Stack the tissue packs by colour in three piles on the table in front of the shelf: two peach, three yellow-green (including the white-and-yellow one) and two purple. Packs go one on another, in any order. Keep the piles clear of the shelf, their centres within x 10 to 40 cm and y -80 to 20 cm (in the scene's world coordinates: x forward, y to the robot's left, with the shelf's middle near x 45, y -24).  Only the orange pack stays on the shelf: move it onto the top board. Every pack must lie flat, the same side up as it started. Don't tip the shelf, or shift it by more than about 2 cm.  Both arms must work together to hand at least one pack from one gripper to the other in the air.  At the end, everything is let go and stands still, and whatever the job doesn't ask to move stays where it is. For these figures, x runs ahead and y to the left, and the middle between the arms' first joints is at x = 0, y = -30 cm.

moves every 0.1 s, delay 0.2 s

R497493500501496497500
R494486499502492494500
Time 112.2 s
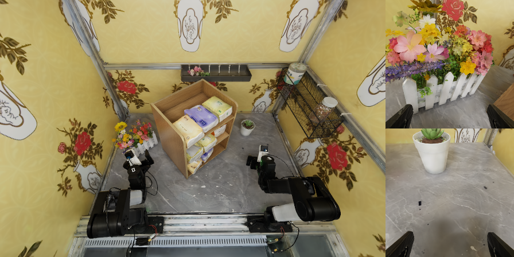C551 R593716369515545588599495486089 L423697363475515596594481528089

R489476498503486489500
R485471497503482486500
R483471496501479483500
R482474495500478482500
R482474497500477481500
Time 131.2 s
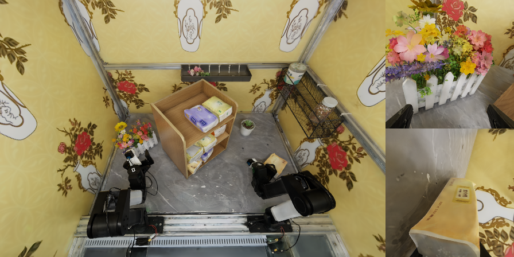C551 R612721350568539562526408529041 L423697363475515596594481528089

hold
R501500500500500500514
R501500500500500500512
R500500500500500500510
R499502499
R499502499
R499502499
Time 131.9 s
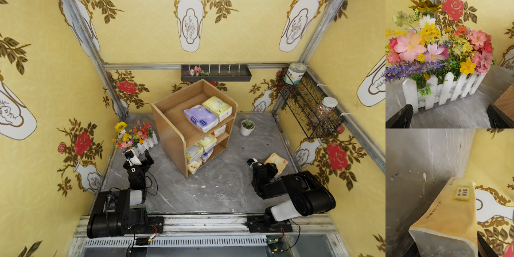C551 R613721350569538562527407527053 L423697363475515596594481528089

R500500500497499502514
R501498501495499504514
R498495500494499508507
R493493500493499510500
R484497493492499511500
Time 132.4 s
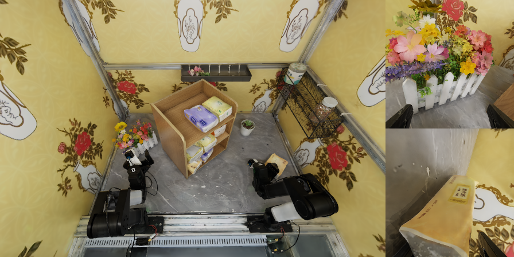C551 R614720349568541560528409530066 L423697363475515596594481528089

R478503483489499510500
R478493480490499507500
R483478481492500505500
R486462488495499502500
R486456492496497500500
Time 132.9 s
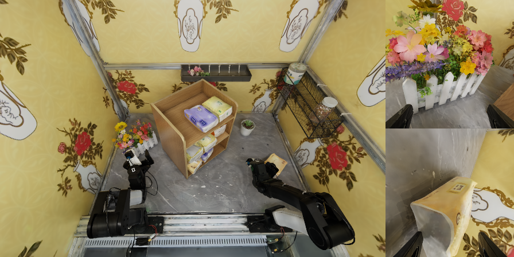C551 R606715346562551559537414536066 L423697363475515596594481528089

R485468497494489498500
R485479501494483498500
R483488508494477497500
R477490517495473498500
R473491522496471499500
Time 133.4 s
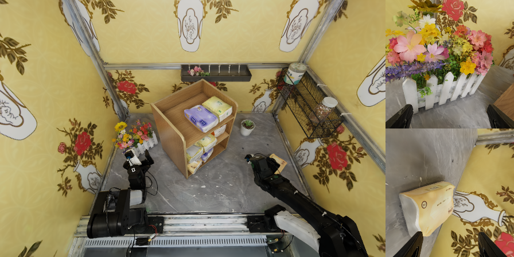C551 R600701347554552567533414540066 L423697363475515596594481528089

R471490525497469499500
R469487526499468500500
R468484527500467500500
R466483527501467501500
R464480526503466501500
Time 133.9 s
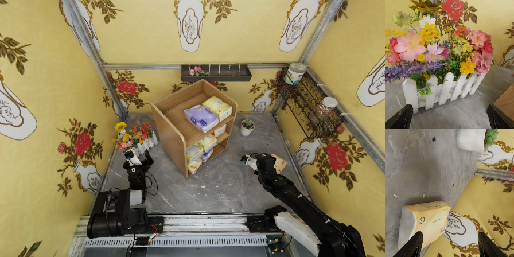C551 R594700353532556577517417553066 L423697363475515596594481528089

R462479525503466502500
R461479522504466502500
R461481518504466502500
R460482515504465502500
R453485509504467501500
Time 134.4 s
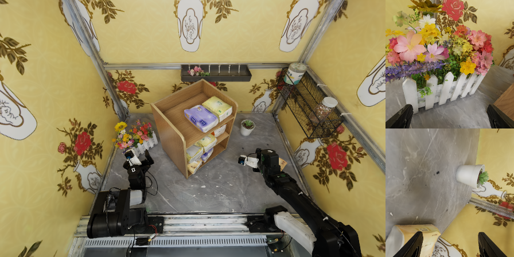C551 R585698360504558582499418558066 L423697363475515596594481528089

R446486505505468501500
R450487502505474502500
R452491495504477502500
R454495490504479502500
R452499485504479502500
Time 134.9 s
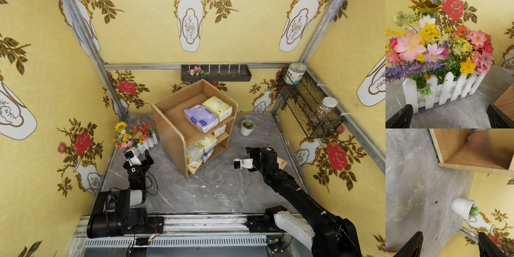C551 R572698361480558579483419556066 L423697363475515596594481528089

R465500487503484502500
R467503484502486502500
R465502483503485502500
R457505478503483502500
R469502484502488502500
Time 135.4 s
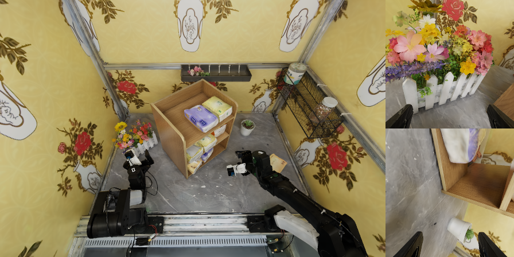C551 R556701355463557573472418550066 L423697363475515596594481528089

R470501486503489502500
R468503485502488502500
R461508479501486502500
R471506484501489502500
R471505486501490503500
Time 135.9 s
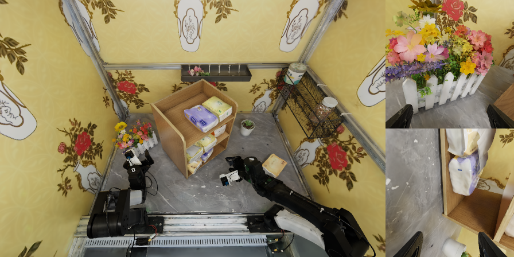C551 R544704348452557567464418544066 L423697363475515596594481528089

R468505486502489503500
R461508481501486503500
R471505486501489503500
R474503493501492504500
R474502497502493504500
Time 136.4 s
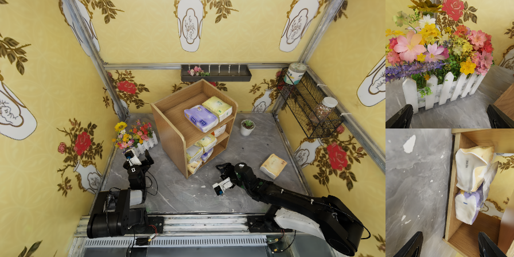C551 R531710339442558557456419538066 L423697363475515596594481528089

R471504496501493503500
R477499498501495504500
R480494504502497505500
R481492508503498506500
R481493509502498505500
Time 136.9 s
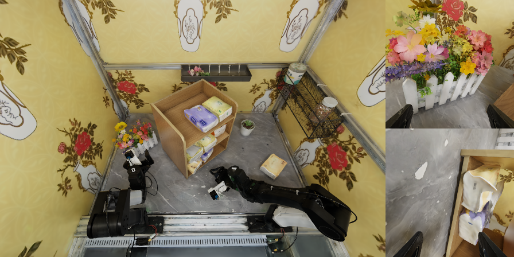C551 R526715338439559553453419536066 L423697363475515596594481528089

R481492508502498505500
R481489508503498505500
R482490508503498505500
R483492507502498505500
R484492507502498504500
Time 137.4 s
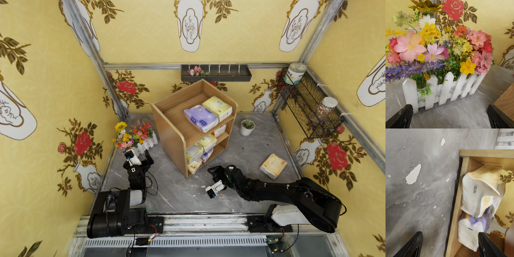C551 R522717340439559553454419536066 L423697363475515596594481528089

R486490505502498504500
R487489504502498504500
R489489502502498504500
R489491502501498504500
R489491501501498504500
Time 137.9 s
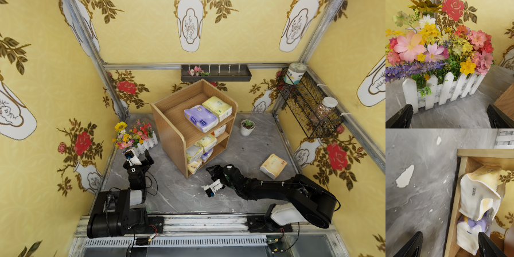C551 R521717342439558554454419535066 L423697363475515596594481528089

R490492501501498503500
R491492501501498503500
R494495501
R497498500
R499501498
